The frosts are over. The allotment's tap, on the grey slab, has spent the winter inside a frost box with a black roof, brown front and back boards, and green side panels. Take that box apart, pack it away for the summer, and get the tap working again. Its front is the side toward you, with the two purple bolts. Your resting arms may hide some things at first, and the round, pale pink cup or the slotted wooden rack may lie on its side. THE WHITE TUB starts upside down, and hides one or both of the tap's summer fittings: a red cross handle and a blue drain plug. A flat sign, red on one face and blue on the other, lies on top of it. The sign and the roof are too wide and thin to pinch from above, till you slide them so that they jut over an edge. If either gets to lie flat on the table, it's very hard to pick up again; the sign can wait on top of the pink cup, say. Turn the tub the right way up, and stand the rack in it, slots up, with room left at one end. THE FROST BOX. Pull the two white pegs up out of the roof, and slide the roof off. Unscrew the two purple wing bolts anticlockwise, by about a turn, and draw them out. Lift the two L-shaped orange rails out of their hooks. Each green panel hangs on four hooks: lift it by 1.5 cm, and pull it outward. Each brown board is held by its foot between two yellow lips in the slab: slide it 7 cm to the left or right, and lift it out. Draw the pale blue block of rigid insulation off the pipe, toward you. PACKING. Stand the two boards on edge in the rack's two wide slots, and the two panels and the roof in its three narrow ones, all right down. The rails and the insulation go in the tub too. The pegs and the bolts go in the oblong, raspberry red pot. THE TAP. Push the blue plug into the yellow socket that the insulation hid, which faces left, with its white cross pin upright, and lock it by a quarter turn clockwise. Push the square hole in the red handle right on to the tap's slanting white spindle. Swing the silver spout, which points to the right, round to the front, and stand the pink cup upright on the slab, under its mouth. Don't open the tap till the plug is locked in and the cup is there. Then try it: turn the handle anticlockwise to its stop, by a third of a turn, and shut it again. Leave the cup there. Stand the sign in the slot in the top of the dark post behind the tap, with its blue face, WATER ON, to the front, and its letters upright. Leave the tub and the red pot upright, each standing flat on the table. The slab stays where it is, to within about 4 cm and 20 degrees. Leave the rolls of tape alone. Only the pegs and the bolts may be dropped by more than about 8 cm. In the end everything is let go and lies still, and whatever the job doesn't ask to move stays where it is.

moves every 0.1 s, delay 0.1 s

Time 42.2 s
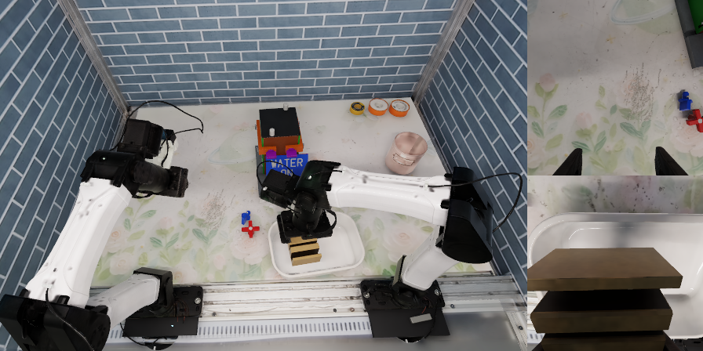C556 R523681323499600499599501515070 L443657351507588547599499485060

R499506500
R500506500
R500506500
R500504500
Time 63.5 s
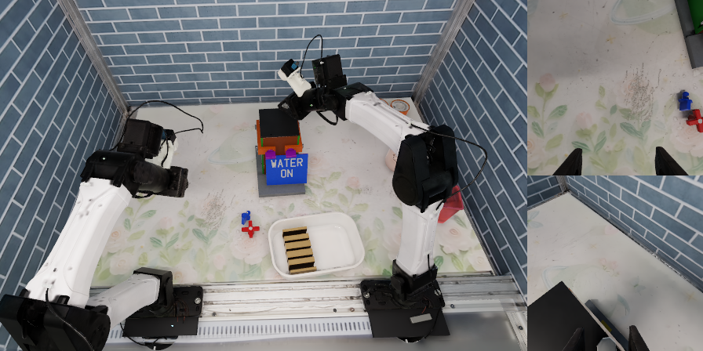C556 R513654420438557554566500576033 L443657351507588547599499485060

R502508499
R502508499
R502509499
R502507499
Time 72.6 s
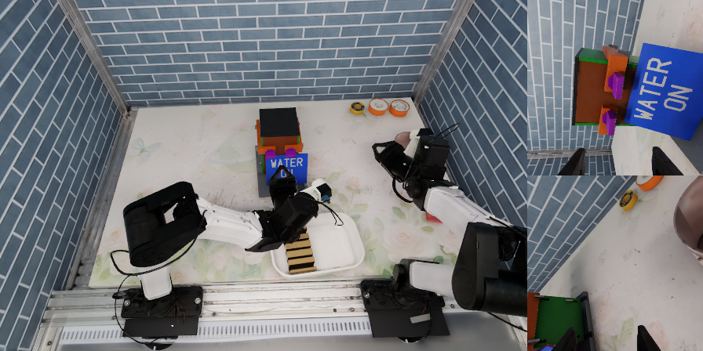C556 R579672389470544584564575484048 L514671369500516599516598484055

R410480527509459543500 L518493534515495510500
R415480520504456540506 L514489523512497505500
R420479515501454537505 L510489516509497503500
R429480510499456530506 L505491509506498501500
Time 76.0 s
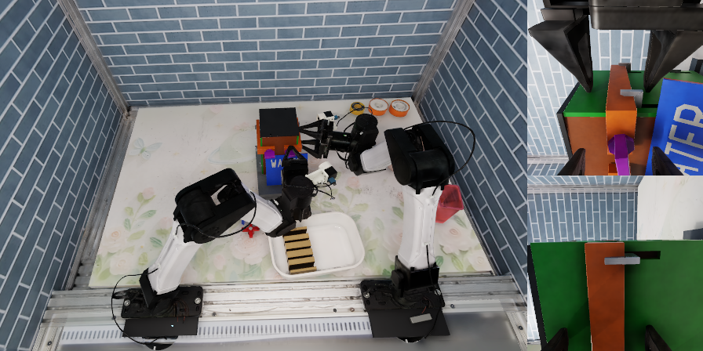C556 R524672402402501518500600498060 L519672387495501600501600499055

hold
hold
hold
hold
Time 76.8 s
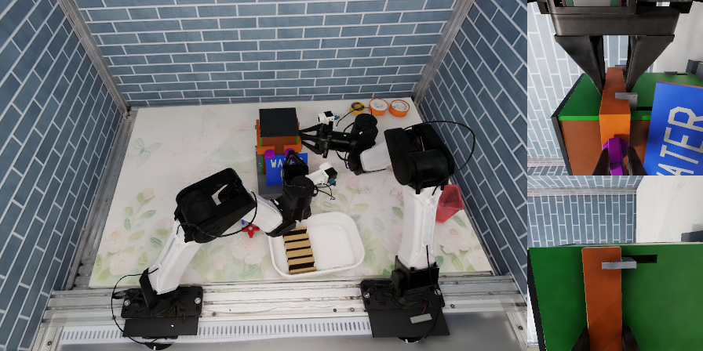C556 R524672403402501519501600498023 L520672387495500600501600500008

R500500499501499500478 L498500499500499501493
R500500499501499500478 L498500499500499501493
L499500499500499500493
L499500499500499487493
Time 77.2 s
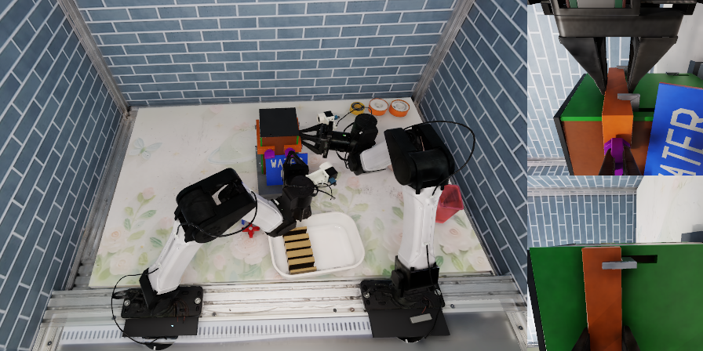C556 R524672403402501519501600498023 L520672387495500600501600500008

L499500499501500473493
L500500499502500455493
L500500499502500442493
L500500499502500432493
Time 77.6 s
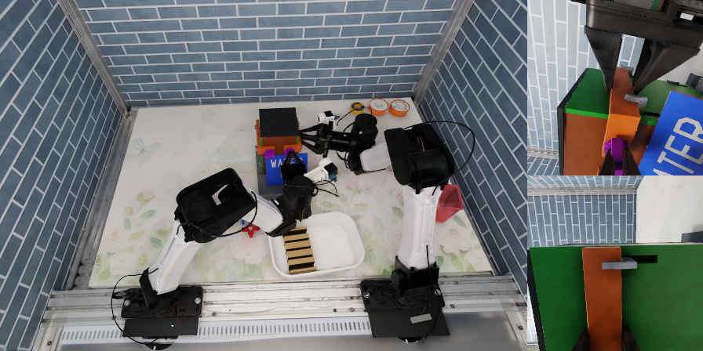C556 R524672403402501519501600498023 L519672387495500600526597501008

L500501499503500427493
L500502498503501424493
L500502498502501423493
L501503498502501422493
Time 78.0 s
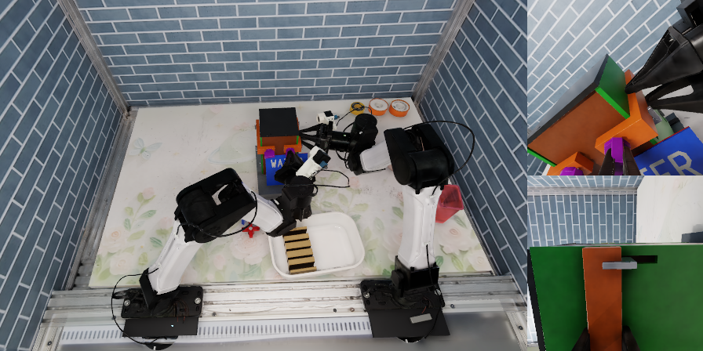C556 R524672403402501519501600499023 L519671387493499600586551506008

L501504498502501422493
L501504498502502423493
L502504497502502423493
L503504497502503423493
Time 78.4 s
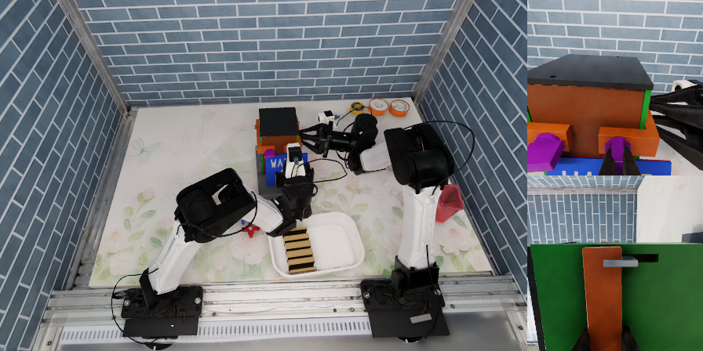C556 R524672403402501519501600499023 L518670387491498600597477508008

L503504497503503423493
L503504498503503424493
L504504497503504423493
L505503497503504424493
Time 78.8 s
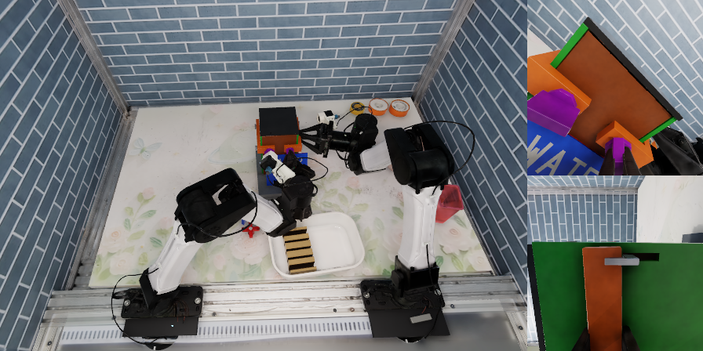C556 R524672403402501519501600499023 L517671387489499599555417505008

L505502497503504424493
L505502497503504430493
L505501497503504436493
L505500497503504449493
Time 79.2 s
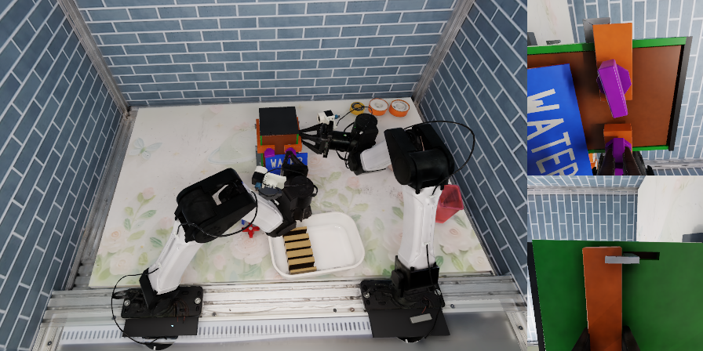C556 R524672403402501519500600500023 L517672387489500599490400499008

L505500498502504459493
L505499498502503471493
L505499498501503479493
L505499498501503487493
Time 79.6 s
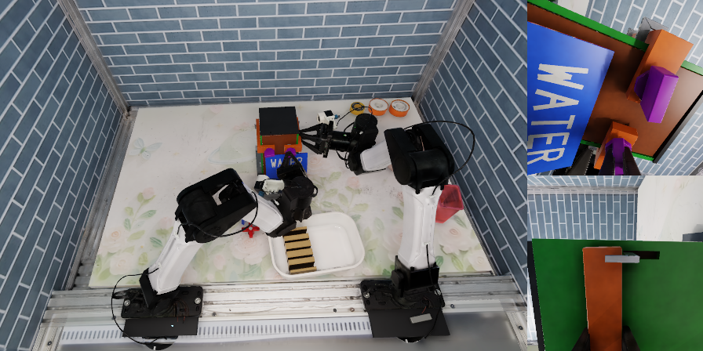C556 R524672403402501519501600500023 L517672387489501599459409496008

L504498498501503492493
L504498498500503496493
L504498498500503497493
L504498498500503498493
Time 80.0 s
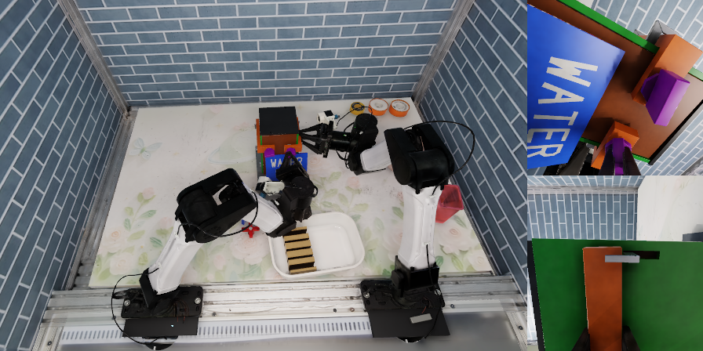C556 R524672403402501519501600500023 L517672387489501599454412496008

L504498498
L504498498
L504498498
L504498499
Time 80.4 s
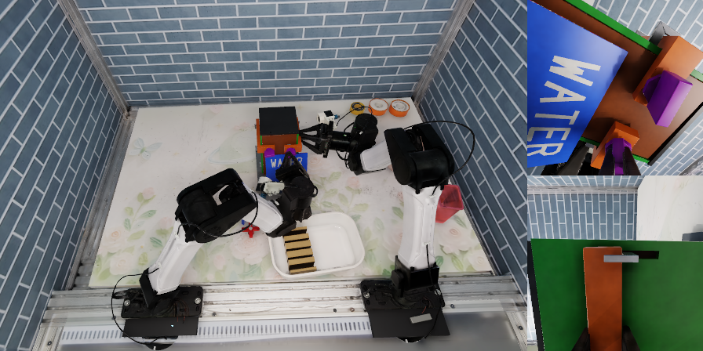C556 R524672403402501518501600499023 L517672387489501599452412496008

L503498499
L503498499
L503498499
L503498499
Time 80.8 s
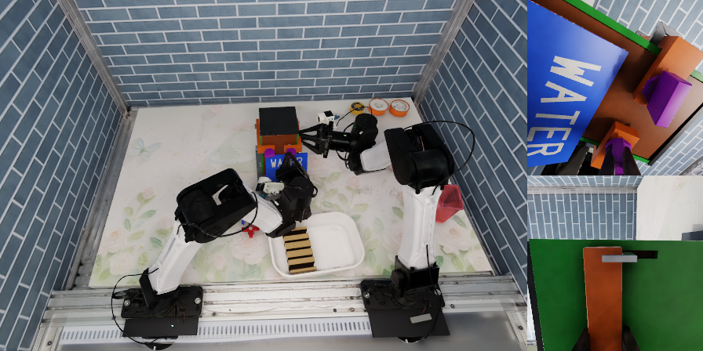C556 R524672403402501518501600499023 L517672387490501599453412496008

L503498499
L503498499
L503498499
L503498499
L503498499
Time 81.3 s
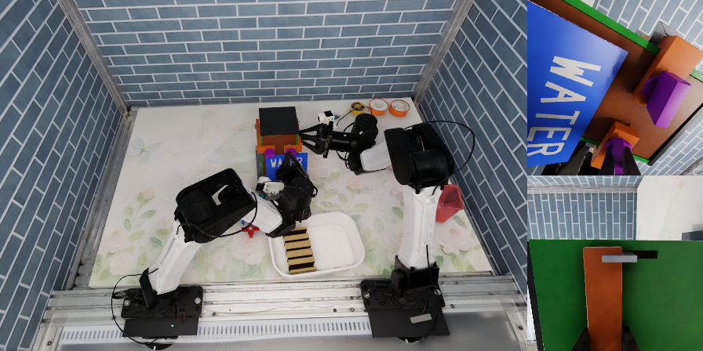C556 R524672403402501518501600499023 L517672387490501599453412496008

L503498500
L503498500
L503498500
L503499500
L502498500
L502498500
L502498500
L502499500501501500539
L502499500501501500539
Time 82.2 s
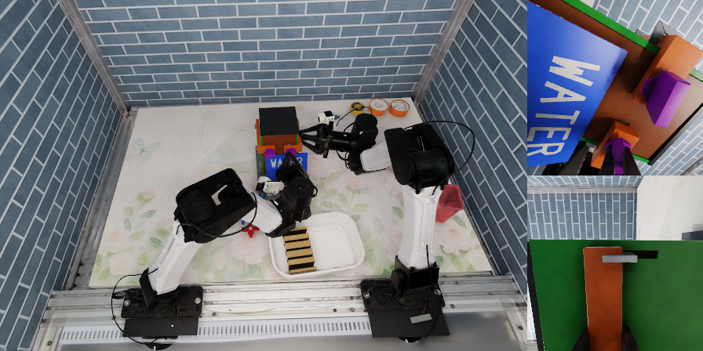C556 R524672403402501518501600499023 L518672387493501600453412498020

L498499500501499499526
L488500503500493499500
L484501505500491499500
L485501504500491500500
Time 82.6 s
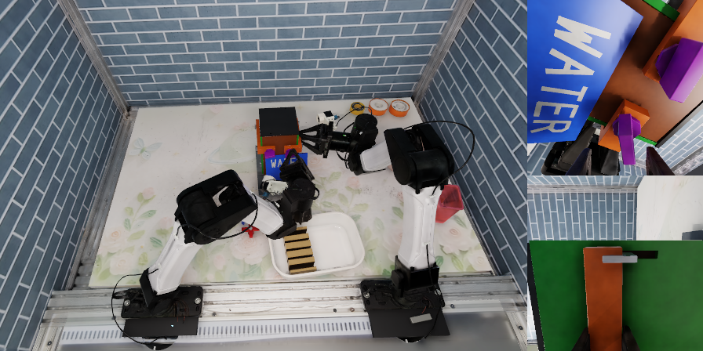C556 R524672403402501518501600499023 L522672385499501600453412500046

L488501503499493514500
L490502502499494529500
L493502502498496548500
L495502502498497562500
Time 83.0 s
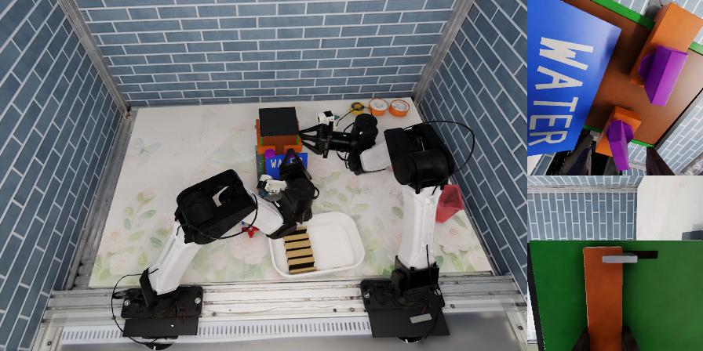C556 R524672403402501518501600499023 L520671386494500600471404499046

L496502502497497573500
L496502502497497580500
L496502502497497583500
L496502502497498585500
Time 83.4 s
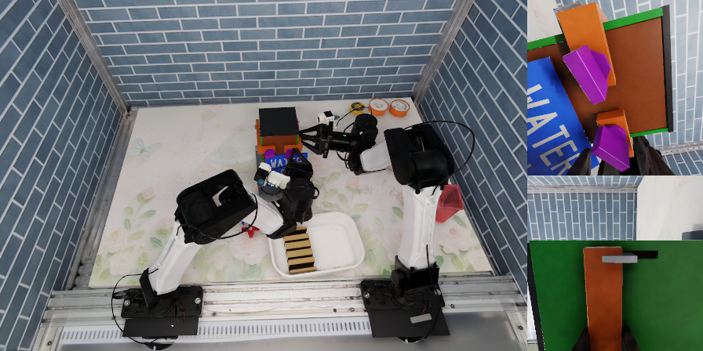C556 R524672403402501518501600499023 L520671386494499600540409502046

L497502502497498586500
L497502502497498586500
L497502502497498586500
L497503502497498586500
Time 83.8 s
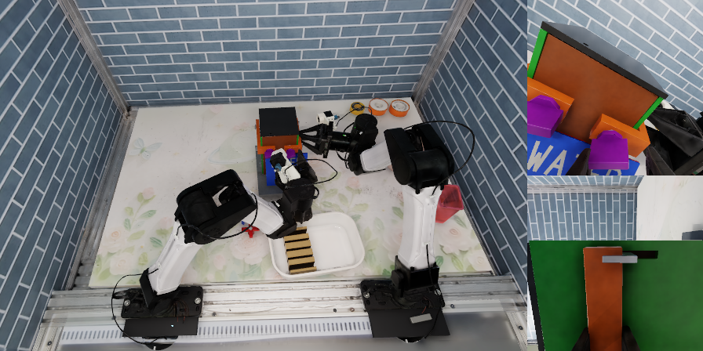C556 R524672403402501518501600499023 L520671386494499600594467505046

L497502502497498586500
L497502502497498585500
L497502502497498578500
L497503502497498572500
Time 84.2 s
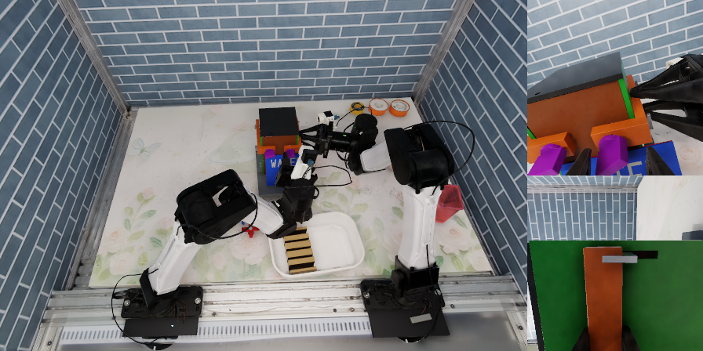C556 R524672403402501518501600499023 L520671386495499600589545505046

L497502502498498557500
L497502502498498545500
L497503502498498531500
L497503502499498522500
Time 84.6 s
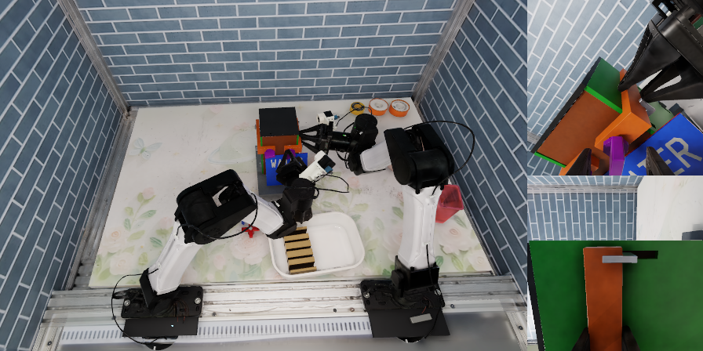C556 R524672403402501518501600499023 L520671386495499600557582503046

L497502502499499513500
L497502502499499508500
L497503502499499504500
L497502502
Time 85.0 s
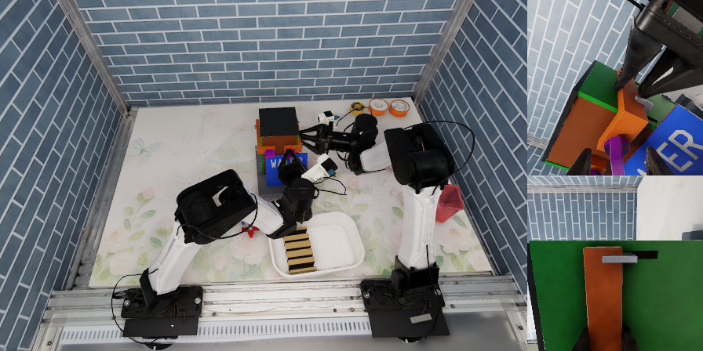C556 R524672403402501518501600499023 L520671386495499600548588503046

L497503502
L497502502
L497502501
L498501500
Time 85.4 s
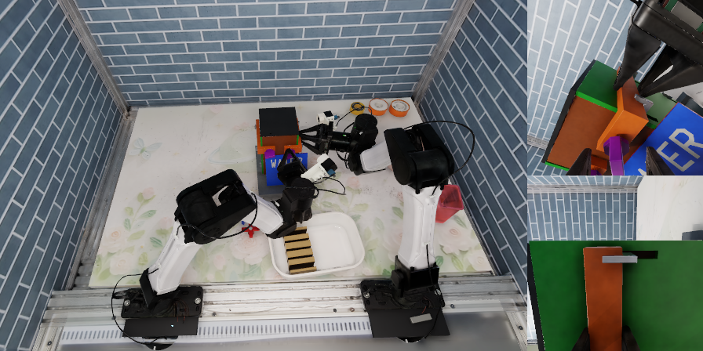C556 R524672403402501518501600499023 L520672386495500600547588503046

hold
hold
hold
hold
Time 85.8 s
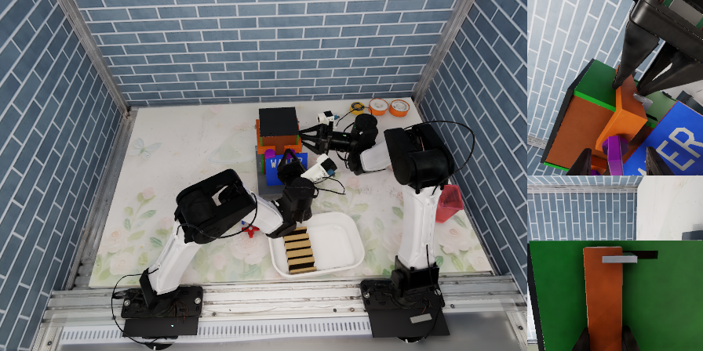C556 R524672403402501518501600499023 L519672386495500600546589502046

L499500500500500499460
L500500500500500499460
L500501500500500499476
L500502500500500501493
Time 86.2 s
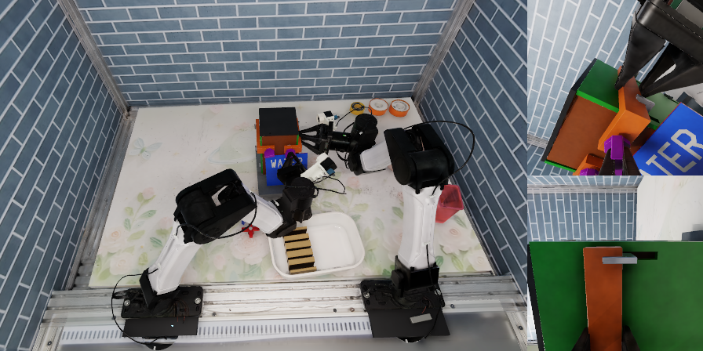C556 R524672403402501518501600499023 L519671386494500600548588503008

L500502500500500501493
L500502500500500501493
L500502500501500486493
L500502499501500470493
L500502499502500450493
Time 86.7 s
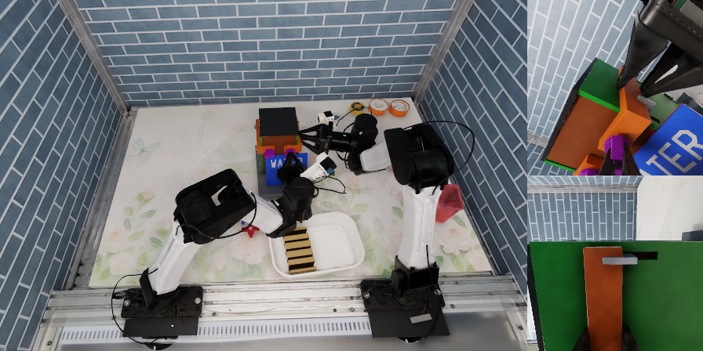C556 R524672403402501518501600499023 L519671386494500600555583503008

L500502499503500437493
L500503499503501427493
L500503499503501422493
L501503498503501419493
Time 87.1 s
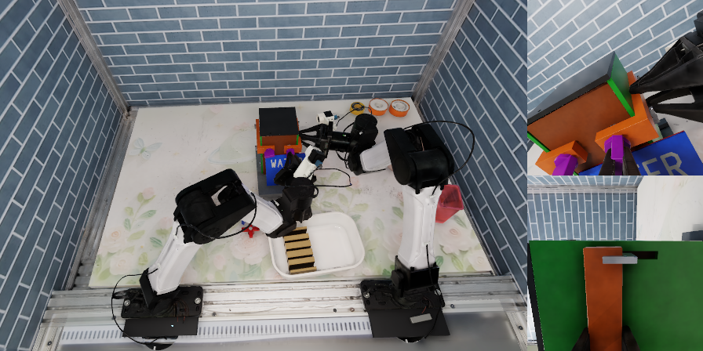C556 R524672403402501518501600499023 L519671386493499600594534507008

L501504498503501417493
L502504498503502417493
L502504498503502417493
L503504498504502417493
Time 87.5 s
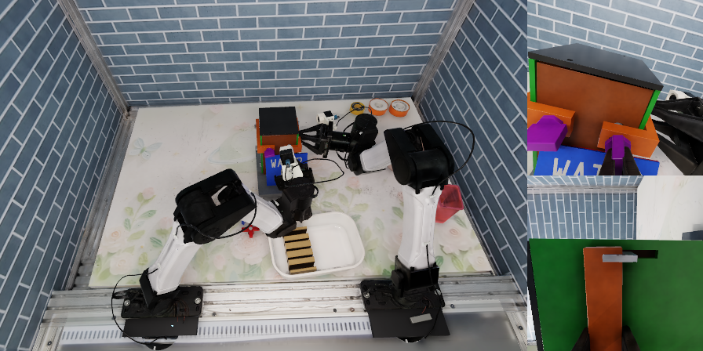C556 R524672403402501518501600499023 L518671386491499600594466508008

L504504497504503417493
L504503498504503417493
L504503498504503417493
L504503498504503422493
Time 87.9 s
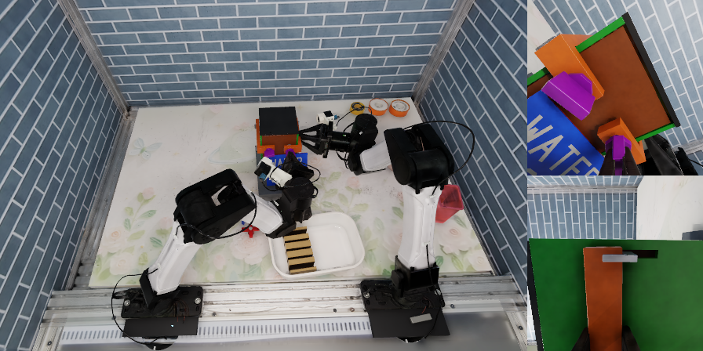C556 R524672403402501518501600499023 L517671386490500599532405503008

L505502498504503428493
L505501498503503442493
L504501498502502453493
L504500498502502466493
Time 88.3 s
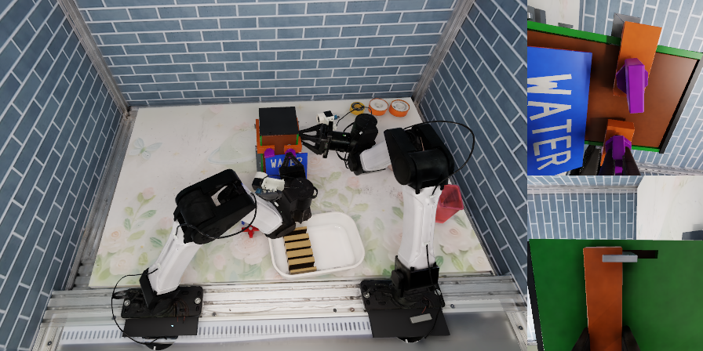C556 R524672403402501518501600499023 L517672386490501599472404498008

L504500499502502476493
L504500499501502485493
L504500499501502491493
L504500498501502495493
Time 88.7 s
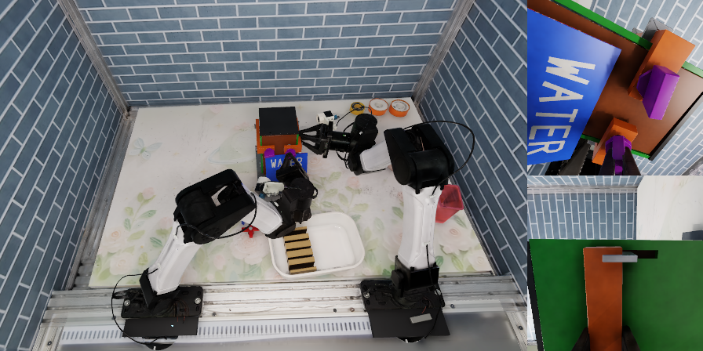C556 R524672403402501518501600499023 L517672386490501600455411497008

L504499498501502497493
L504499499501502498493
L504499499
L503500499
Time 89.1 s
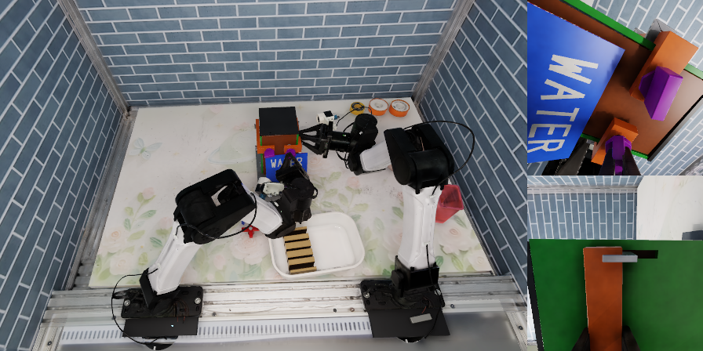C556 R524672403402501518501600499023 L517672386490501600454411496008

L503499499
L503499499
L503499499
L503499499
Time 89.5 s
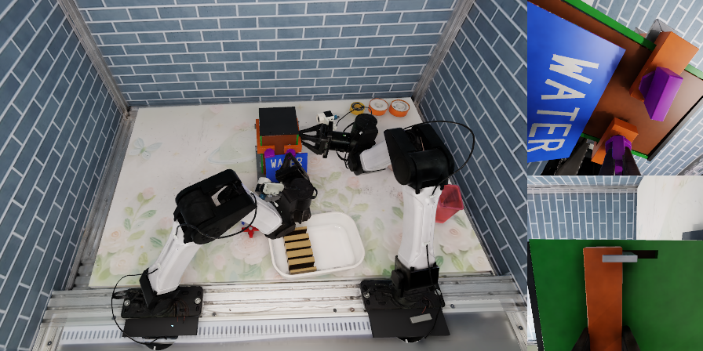C556 R524672403402501518501600499023 L517672386491501600454411496008

L503499499
L503499499
L503499500
L503499500
L503499499
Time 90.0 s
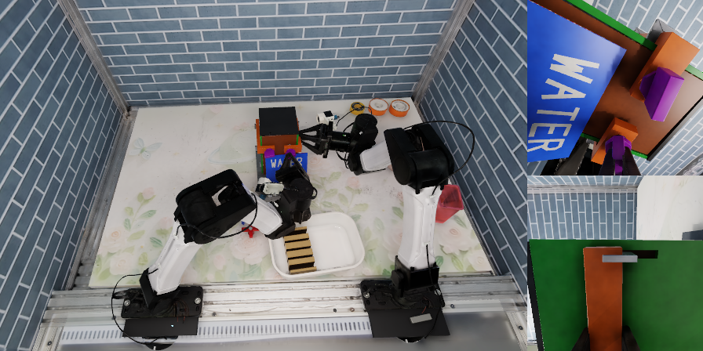C556 R524672403402501518501600499023 L517672386491501600453412496008

L503499500
L503499500
L503499500
L502499500
L502499500
L502499500
L502499500
L502499500
L502499500
L502499497
L501499493500500499493
L502499491
L501500489
L501500490
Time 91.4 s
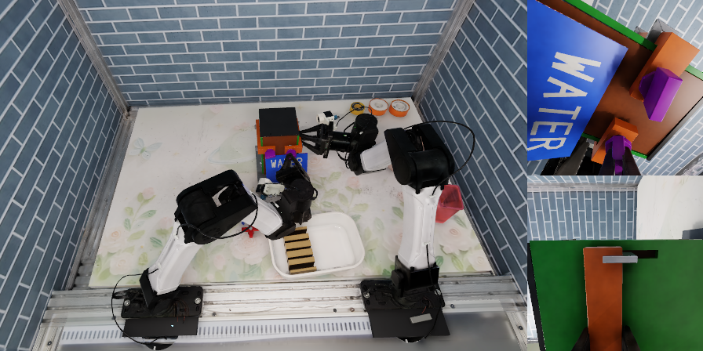C556 R524672402401501517501600499023 L518672385491501600453412496008

R499500502 L501500491
R499499502 L501499493
R499500502 L501499493
R499499502 L501499493
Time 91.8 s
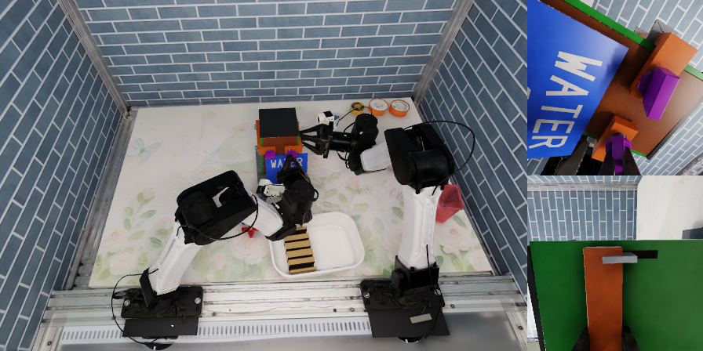C556 R524672402401501517501600499023 L518672384490501600453412496008

R499499502 L500499494
R499499502 L500499496
R499500502
hold
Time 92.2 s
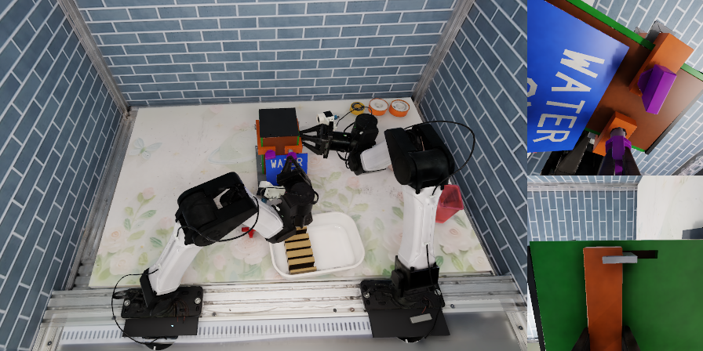C556 R524672402401501517501600499023 L518672383490500600452412496008

hold
R499500502
R499499502 L500499500499500515493
L500499499498500529493
R499500502 L500499498497500548493
L500500497497500561493
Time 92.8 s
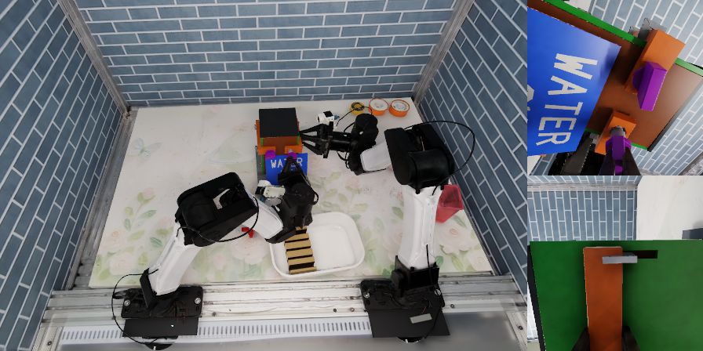C556 R524672402401501517501600499023 L518672382491500600469405497008

L500500495496499571493
L500501495496499577493
L500501495496499580493
L500502494496499582493
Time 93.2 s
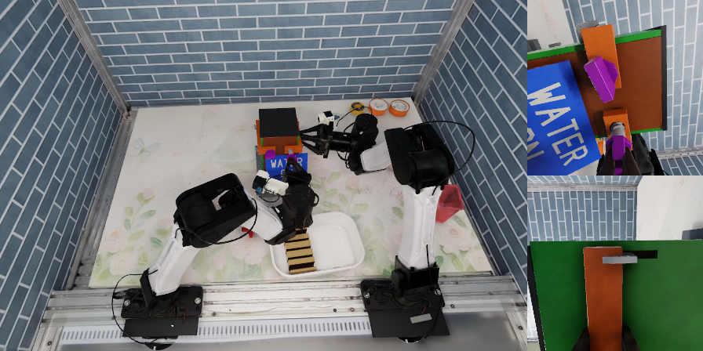C556 R524672402401501517501600499023 L518671381491499600534406503008

L500503494496499582493
L494504495496497582493
L484507501497492577493
L480509501498490572493
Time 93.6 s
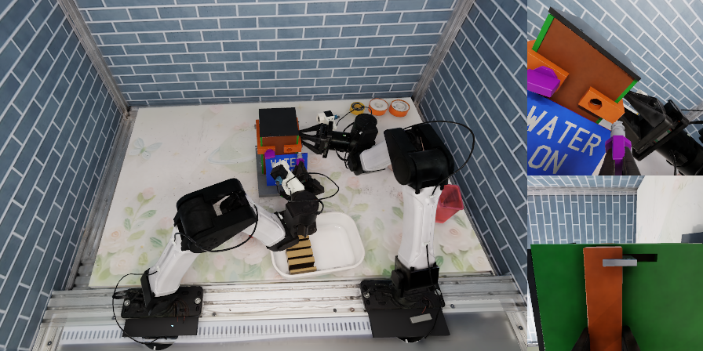C556 R524672403402501519501600499023 L524669375500498600587451499008

L479511503498490559493
L479511502498490548493
L479510504498489535493
L478508505498489526493
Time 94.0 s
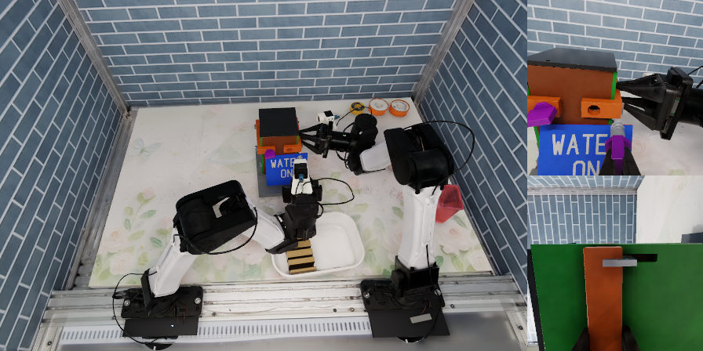C556 R524672403402501519501600499023 L525670373502498600600496498008

L478508507498489517493
L477508508498489512493
L477510509498489509493
L477511510498489508493
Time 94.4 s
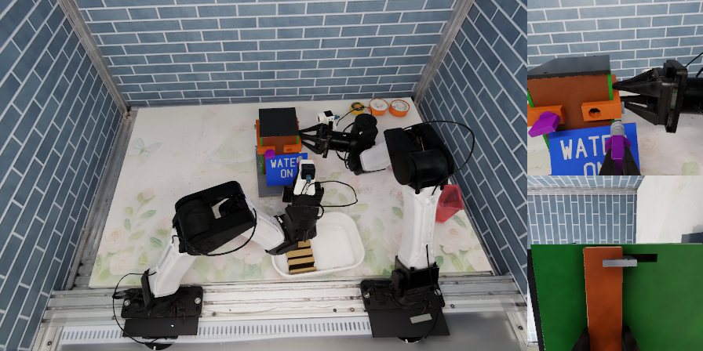C556 R524672403402501519501600499023 L525669373502498600600505498008

L477510510498489507493
L481509508498490505493
L485508507498492504493
L489507505499494503493
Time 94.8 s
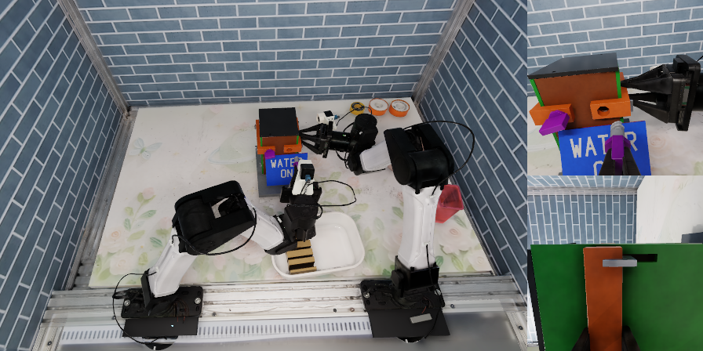C556 R524672403402501519501600499023 L521670374496499600599510504008

L494506503499497502493
L499505501
L501504500
L501504500
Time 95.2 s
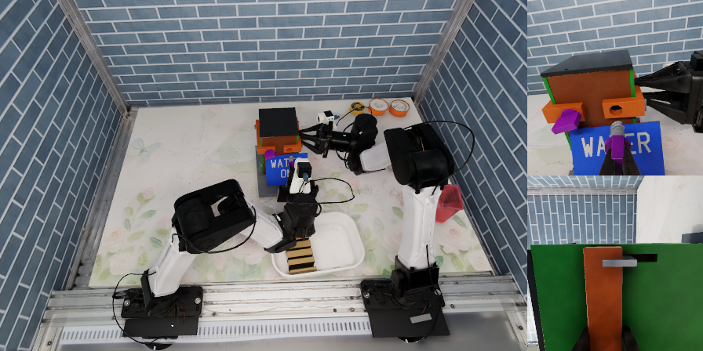C556 R524672403402501519501600499023 L520671374493499600599511507008

L501503500
L501503500
L501503500
L501503500
L502503500
L502503500
L501502500
hold
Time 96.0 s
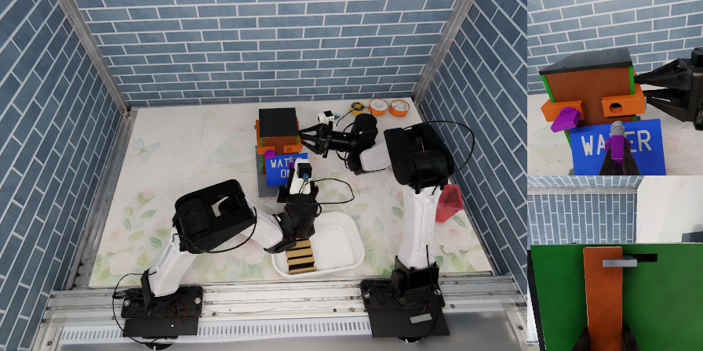C556 R524672403402501519501600499023 L520672374493500600599512507008

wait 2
R501493500499500500490
R501486500
R501481500
R501477499
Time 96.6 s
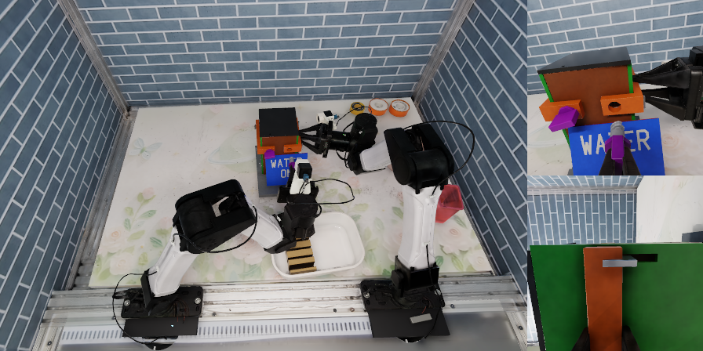C556 R524672403402501518501600498023 L520672374493500600599512507008

R501477499
R501478499
R501480499504501501490
R501480499505501501490
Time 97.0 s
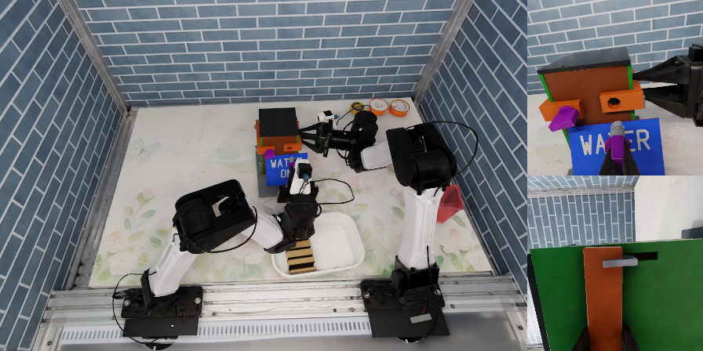C556 R524672403402502518501600494023 L520672374493500600599512507008

R501480499505501501490
R501482499505501501490
R500487500504501501490
R500496500
